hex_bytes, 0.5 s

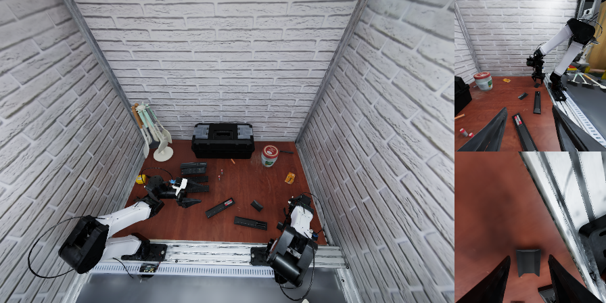R 311 903 221, 7 100 -7, -54 -1 -84, 59. L -130 690 321, 100 1 -4, -4 -1 -100, 70. Camera 932, 0 77 64, 100 1 0

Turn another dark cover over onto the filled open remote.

7EF7FF8A67F57FE7FD5BD80080080080080080040C
